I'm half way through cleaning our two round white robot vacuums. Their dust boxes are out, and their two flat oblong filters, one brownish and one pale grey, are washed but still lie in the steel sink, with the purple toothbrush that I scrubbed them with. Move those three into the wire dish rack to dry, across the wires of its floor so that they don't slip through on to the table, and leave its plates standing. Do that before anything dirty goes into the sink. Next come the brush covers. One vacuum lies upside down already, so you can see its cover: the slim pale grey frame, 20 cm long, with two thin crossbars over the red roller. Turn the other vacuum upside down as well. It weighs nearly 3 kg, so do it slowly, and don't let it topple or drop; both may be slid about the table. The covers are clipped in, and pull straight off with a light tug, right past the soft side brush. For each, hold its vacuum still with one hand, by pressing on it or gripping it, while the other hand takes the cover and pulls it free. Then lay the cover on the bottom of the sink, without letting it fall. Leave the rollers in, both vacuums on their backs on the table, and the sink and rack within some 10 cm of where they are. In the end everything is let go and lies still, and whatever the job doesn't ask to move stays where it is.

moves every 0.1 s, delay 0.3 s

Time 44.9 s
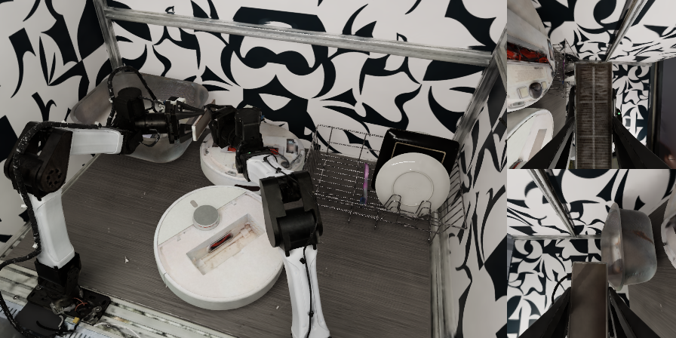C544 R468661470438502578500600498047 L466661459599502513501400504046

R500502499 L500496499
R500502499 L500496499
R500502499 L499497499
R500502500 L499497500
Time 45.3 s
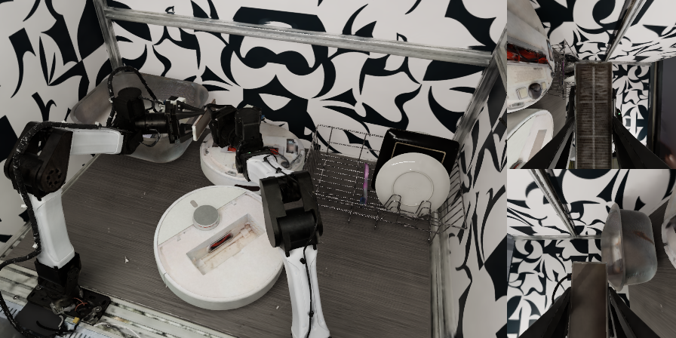C544 R468660470438502578500600498047 L466661459599501514501400503046

R500503500 L500498500
R499504500
R499504500
R499504500
R499504500
R500504500
R500504500
R500504500
R499504500
R499504500
R499504500 L500499500500500500528
R500504500 L500499500500500500528
L500500499500500500519
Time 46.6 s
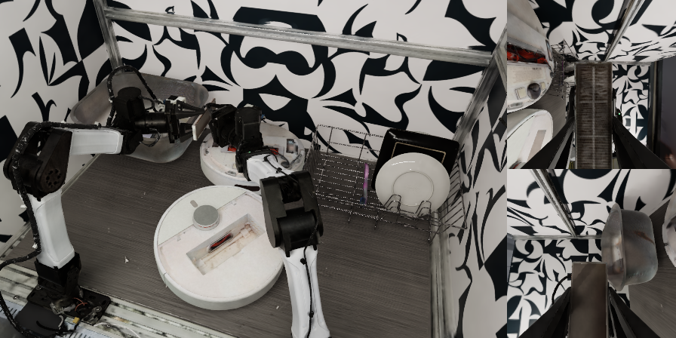C544 R468660469438502578501600498047 L466661459599501514501400503046

R499494501503499501490 L500503500
R499494500503499501490 L500503500
R499494501 L500503500
R514495503502500499490 L486503505499500502500
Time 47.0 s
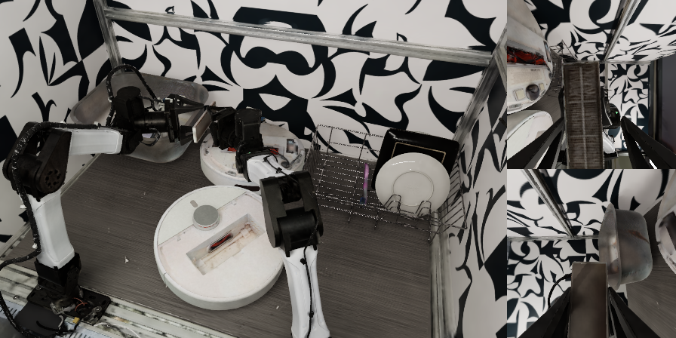C544 R468662469438505578501600495047 L466660459599501514500400501073

R529496506502500497490 L472504510499500503500
R540497507501500496490 L459504514499500505500
R539496507501501496490 L464503512498500504500
R540492502502500491490 L471511509497502511500
R534489495502498485490 L476522508496503518500
R522483492503497486490 L483527504493503517500
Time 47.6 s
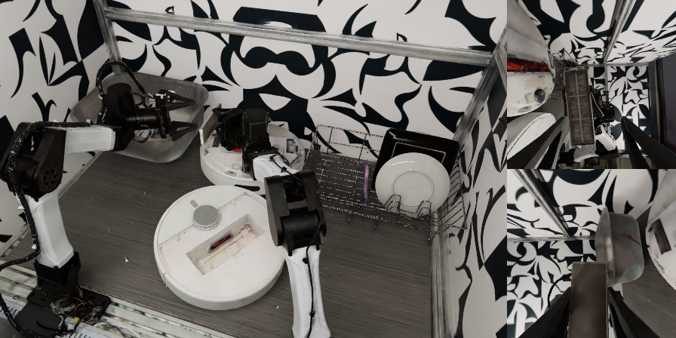C544 R478666472439511579505599490047 L455656464598500520502400493074

R524475489504497483490 L478533505492501520500
R532467489506498480490 L475542504490500523500
R541463489506498477490 L472542508491499526500
R546461490507498475490 L469546511491498528500
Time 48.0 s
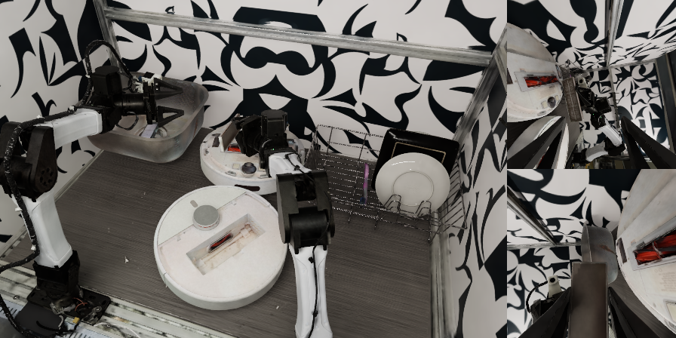C544 R487676471441527576519596481047 L449653468597511522515403483074

R546465490506498474490 L468558510488497529500
R544472489504497473490 L468564508486497530500
R544477489502498472490 L467561506486497530500
R545479490502498472490 L466555506488497529500
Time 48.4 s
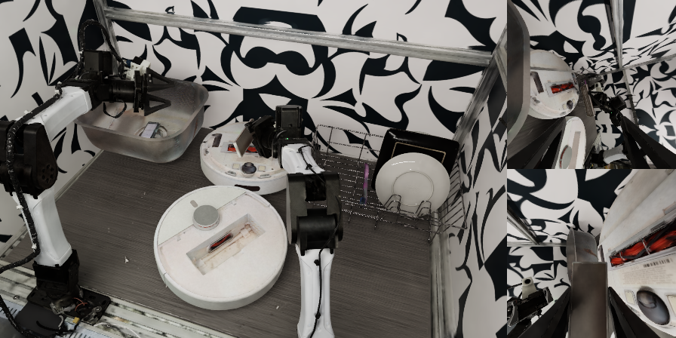C544 R500677468448543574541588477047 L440650474590530531538412473074

R547481491501499471490 L465552505489496528500
R549485491500499471490 L465551505489496528500
R550490492499500471490 L465550506489495528500
R550497493498500471490 L465549507490495527500
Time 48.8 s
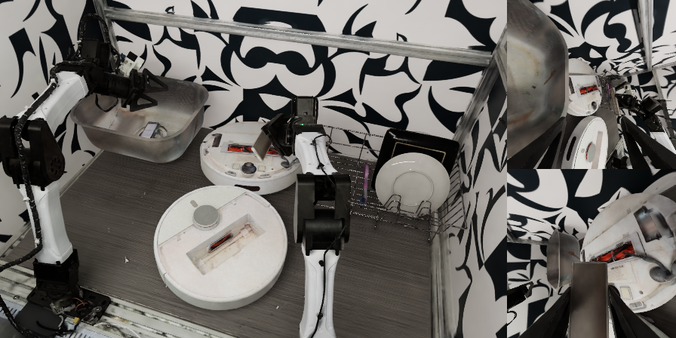C544 R513677465459558570563574475047 L431655480577551539563427472074

R551503494496500471490 L464550507490495527500
R551506496496500470490 L464550508490495527500
R552509497496500471490 L464551510490495527500
R553510497495501471490 L464553510490494527500
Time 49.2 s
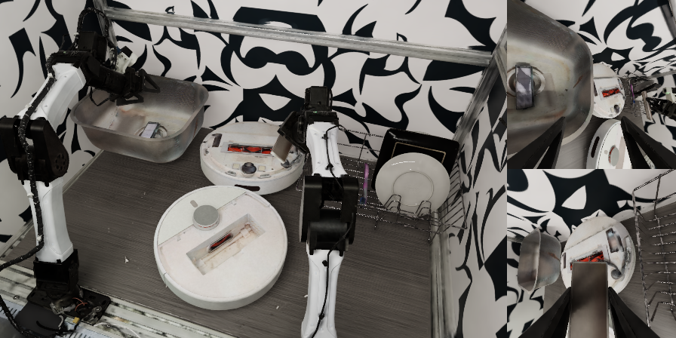C544 R527676461476570567581553473047 L422658485558566548581449473074

R540503500498501478490 L473550504488496520500
R538505504499501480490 L475552504488496518500
R539509505499501481490 L477553506489496517500
R539511507499501482490 L478554507489497517500
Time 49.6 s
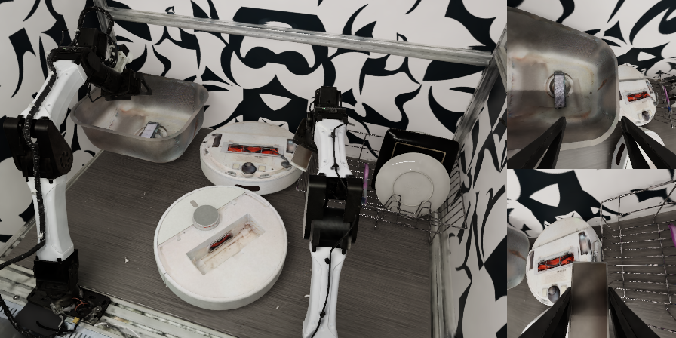C544 R541682458495579560592528471047 L412662490537575555593472476074

R538521511499501486490 L481563510488497516500
R533528514499501490490 L483572512487497515500
R529532518500501492490 L485580514486497514500
R521521517502501494490 L489570508486498510500
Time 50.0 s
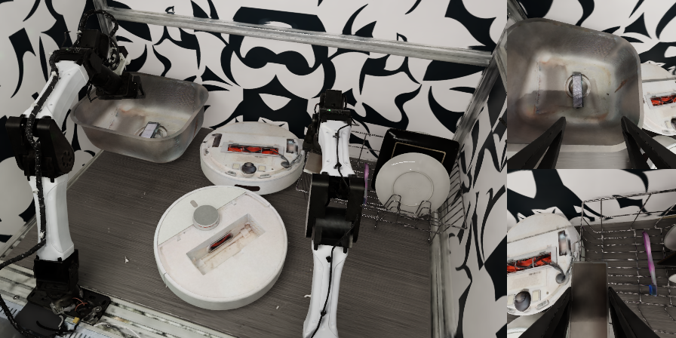C544 R549687457506583556595512472047 L406665494522578558597488479074

R515510515504501496490 L493557503487499507500
R513511518505501498490 L497558501487499504500
R514519522505502500490 L500566503485500502500
R516533525504502501490 L501579504483499502500
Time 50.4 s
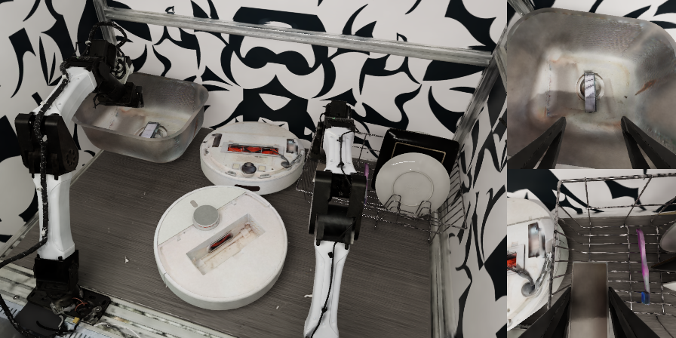C544 R554698459509586551596506472047 L402676499511581557598499482074

R514525521504502501490 L502575500482500501500
R511508519506502501490 L502562495484499501500
R508498522509501500490 L502557494485500500500
R508498525510501500490 L503560496485500500500
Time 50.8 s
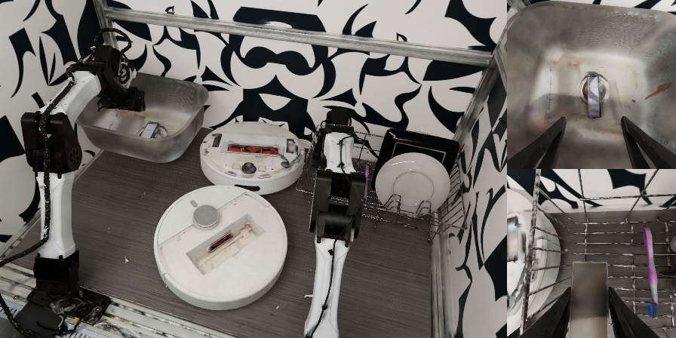C544 R557710461510588547596505471047 L401684503509583556598502482074

R509505526509501500490 L504567496483500500500
R509508524507501500490 L503568494483499500500
R509505523507501500490 L503559493484499500500
R509499523508501500490 L503547492487499499500
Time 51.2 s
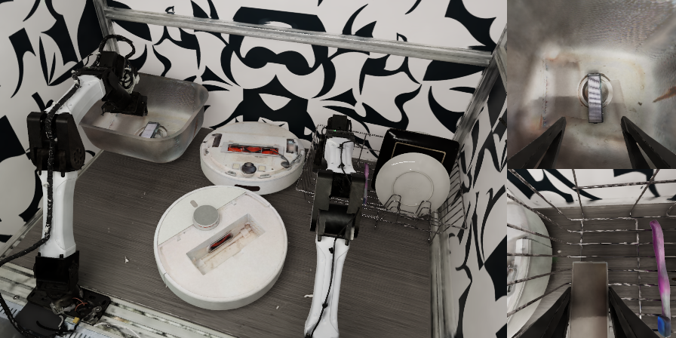C544 R558714463509587548596506471047 L401690505508584554598502482074

R509495522509501500490 L504544491487500499500
R508494521509501500490 L504544491487500499500
R508496520508501500490 L504546490486500499500
R508498519507501500490 L504546490486500499500
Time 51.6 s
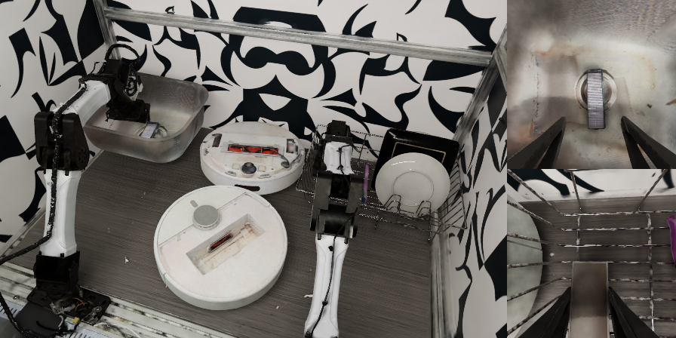C544 R558719465509588548596506471047 L401696507508585552598502482074

R508500518507501500490 L504545489486500499500
R507501516506501500490 L504543489486500499500
R507500513505501500490 L504541488487500499500
R506500512505501500490 L503539487487500499500
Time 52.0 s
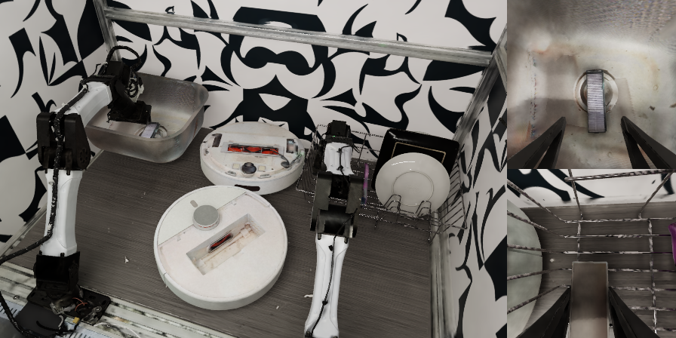C544 R559720467509586550596506471047 L401698508507586551598502482074

R506500510504501501490 L503539486487500499500
R506500510504502501490 L503540485486500499500
R506500510504502501490 L503540485486499499500
R506500510504502501490 L503537485487500499500
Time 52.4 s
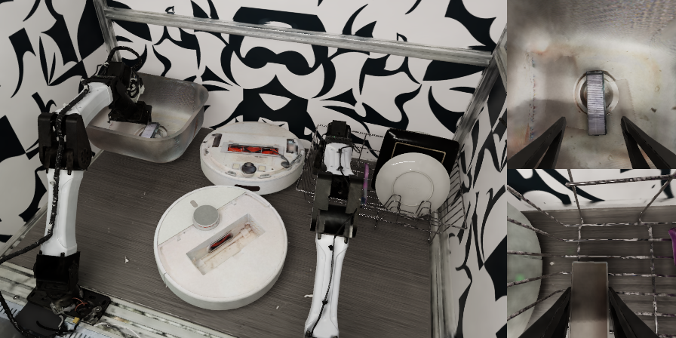C544 R559720468509586551596506472047 L401698508507585552598502482074

R505500508503501501490 L503527486489499499500
R503499505 L502513489493499499500
R502499504 L502504493496499499500
R501500502 L501500497
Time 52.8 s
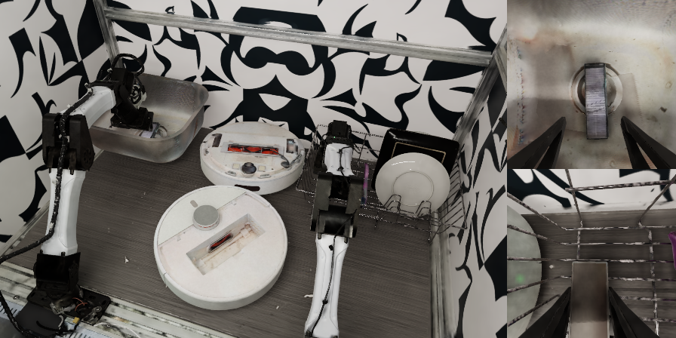C544 R560720470509585552596507472047 L402707506507590544598501482074

hold
hold
L500498502
L500499502
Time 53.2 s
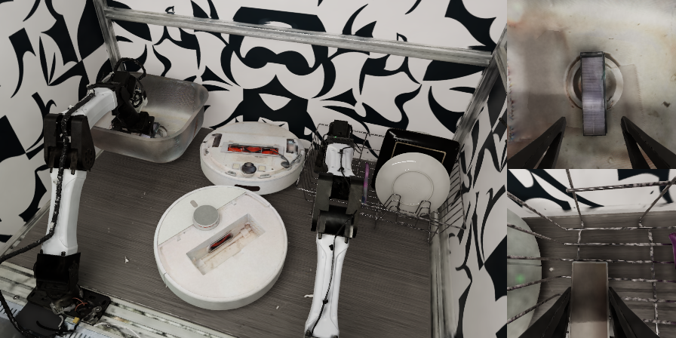C544 R560720470509584553595508471047 L402709504507591540598500482074

hold
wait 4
R501500501501500499517 L502507506
R501500501501500499517 L504513510
R500500500501500499512 L504514510
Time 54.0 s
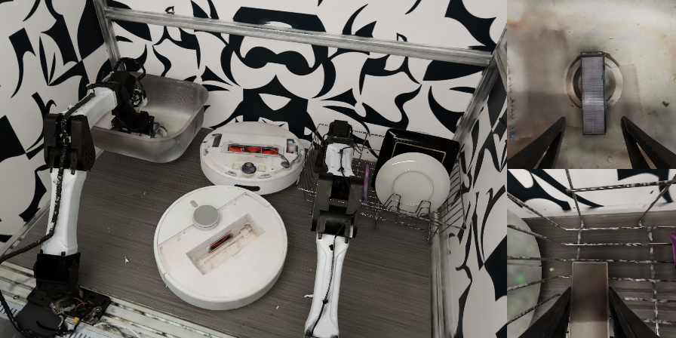C544 R560720470509584553595508471047 L402708504507591540598500483074

R499500498 L504514509
R499499497 L502510508
R499496498 L501506509
R499496498 L501503507
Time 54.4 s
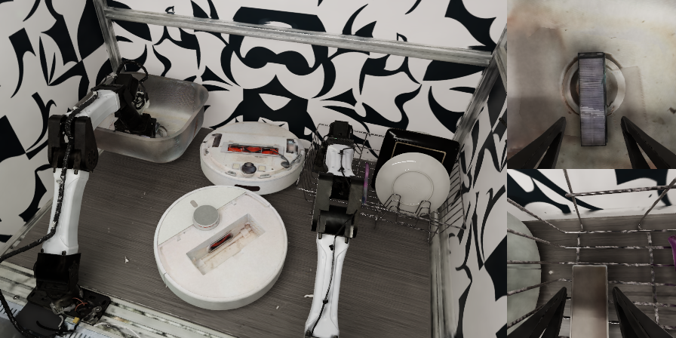C544 R561721471509584554595508471062 L403714506507592539598500482074

R498496498 L501503507
R498497498 L501503507
R498497498 L501504507
R498496498 L501506506
